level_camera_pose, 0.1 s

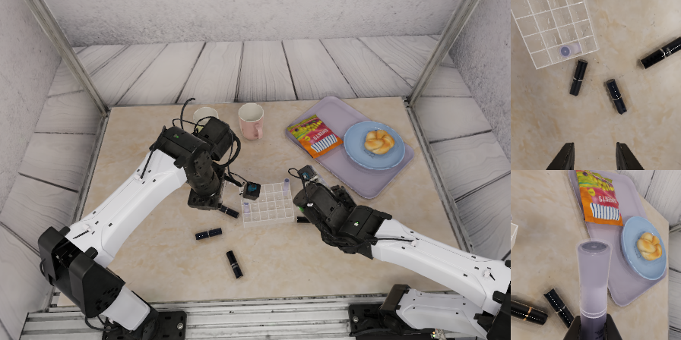R 180 700 365, 14 60 79, 79 -55 27, 15. L -100 671 335, 12 99 9, -15 11 -98, 30. Camera 873, -1 85 53, 100 1 0
R545675341514560579579445527015 L475668334512599509485511402030

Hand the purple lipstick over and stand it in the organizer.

R538671338509544590574436523000 L477662330527596503506501400031
